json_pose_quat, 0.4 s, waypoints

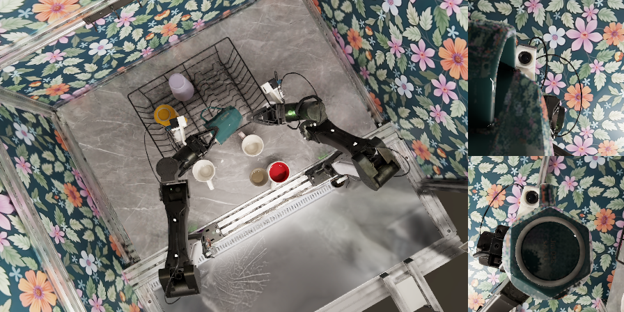R 293 -95 270, 33 93 14, 22 7 -97, 94. L 310 37 320, 25 -97 -3, -1 -3 100, 7. Camera 170 44 1216, 5 -2 -100, -48 -87 0
{"right": {"position": [0.293, -0.095, 0.270], "rotation": [0.729, -0.654, 0.050, -0.198], "gripper": 0.094}, "left": {"position": [0.310, 0.037, 0.320], "rotation": [0.691, 0.712, 0.083, 0.096], "gripper": 0.007}}

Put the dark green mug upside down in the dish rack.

{"right": {"position": [0.329, -0.013, 0.284], "rotation": [0.739, -0.639, 0.067, -0.203]}, "left": {"position": [0.309, 0.038, 0.322], "rotation": [0.689, 0.713, 0.083, 0.100], "gripper": 0.000}}
